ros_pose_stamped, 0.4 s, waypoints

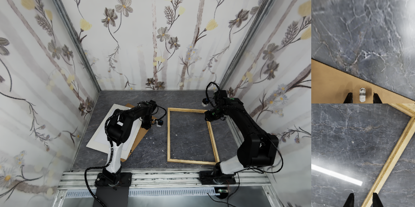R 321 -291 166, 25 9 -96, 34 -94 0, 18. L 341 119 25, 0 0 -100, -100 9 0, 23. Camera -137 74 880, 64 -2 -77, -2 -100 1
right_pose: {position: {x: 0.3213, y: -0.2914, z: 0.1664}, orientation: {x: -0.976, y: -0.171, z: -0.131, w: 0.023}}
right_gripper: {position: 0.0183}
left_pose: {position: {x: 0.3410, y: 0.1194, z: 0.0249}, orientation: {x: 0.675, y: -0.738, z: -0.002, w: 0.001}}
left_gripper: {position: 0.0227}

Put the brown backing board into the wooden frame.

right_gripper: {position: 0.0168}
left_pose: {position: {x: 0.3413, y: 0.1205, z: 0.0134}, orientation: {x: 0.675, y: -0.738, z: -0.006, w: -0.001}}
left_gripper: {position: 0.0231}
